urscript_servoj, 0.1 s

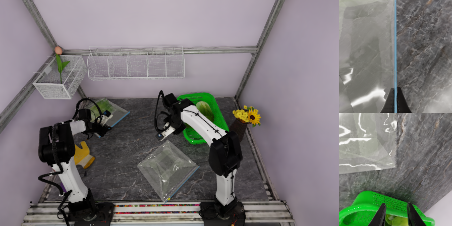R joints 32 110 101 -67 -2 -102, 352 -76 164, 18 17 -97, 70 67 25, 31. L joints 12 117 71 -16 29 43, 462 321 29, 49 -40 -77, -62 -78 1, 3. Camera -127 -65 894, 63 0 -77, -1 -100 -1
servoj([0.5577, 1.9117, 1.7573, -1.1731, -0.0427, -1.7768]) # right
rq_move(168) # right
servoj([0.2154, 2.0506, 1.2374, -0.2768, 0.5123, 0.7545]) # left
rq_move(248) # left

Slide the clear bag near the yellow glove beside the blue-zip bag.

servoj([0.5577, 1.9108, 1.7572, -1.1731, -0.0427, -1.7768]) # right
rq_move(170) # right
servoj([0.2042, 2.0350, 1.2174, -0.2683, 0.5065, 0.7415]) # left
rq_move(255) # left
